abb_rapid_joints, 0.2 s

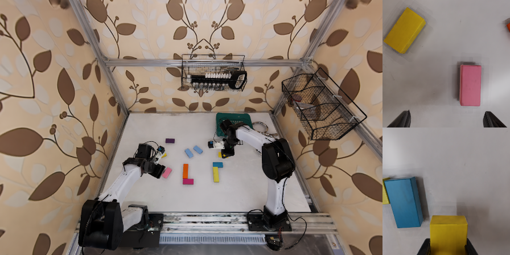R joints 23 117 88 -60 -9 -59, 350 -126 51, -3 16 -99, 99 -12 -5, 29. L joints -5 67 38 -38 10 22, 249 255 75, 36 -20 -91, -48 -88 0, 73. Camera -127 59 889, 63 1 -77, 1 -100 -1
T_ROB_R: MoveAbsJ [23.3,116.5,88.5,-59.7,-8.6,-59.2], vmax, fine, tool0;
T_ROB_R: g_MoveTo 29.1;
T_ROB_L: MoveAbsJ [-5.2,67.4,38.0,-38.2,9.7,21.8], vmax, fine, tool0;
T_ROB_L: g_MoveTo 72.5;

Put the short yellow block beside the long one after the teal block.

T_ROB_R: MoveAbsJ [21.1,107.4,78.2,-55.9,-10.1,-65.0], vmax, fine, tool0;
T_ROB_R: g_MoveTo 0.0;
T_ROB_L: g_MoveTo 72.4;
